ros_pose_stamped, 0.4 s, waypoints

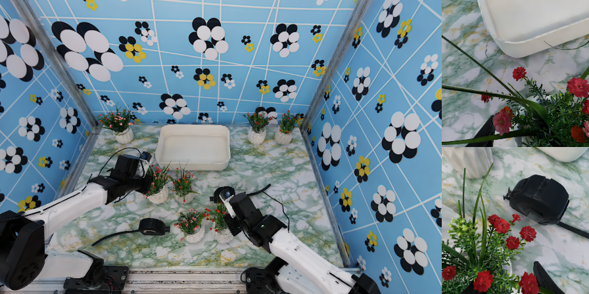R 202 -152 89, 50 32 -80, 60 -80 5, 45. L 339 192 93, 59 -15 -80, -32 -95 -5, 44. Camera -101 -96 873, 62 -1 -78, 2 -100 3
right_pose: {position: {x: 0.2016, y: -0.1524, z: 0.0888}, orientation: {x: -0.899, y: -0.306, z: -0.303, w: 0.075}}
right_gripper: {position: 0.0445}
left_pose: {position: {x: 0.3390, y: 0.1922, z: 0.0932}, orientation: {x: 0.934, y: -0.160, z: 0.318, w: 0.028}}
left_gripper: {position: 0.0441}

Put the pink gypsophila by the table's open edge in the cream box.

right_pose: {position: {x: 0.2037, y: -0.1494, z: 0.0751}, orientation: {x: -0.897, y: -0.308, z: -0.307, w: 0.076}}
right_gripper: {position: 0.0438}
left_pose: {position: {x: 0.3378, y: 0.1938, z: 0.0713}, orientation: {x: 0.937, y: -0.159, z: 0.310, w: 0.025}}
left_gripper: {position: 0.0437}
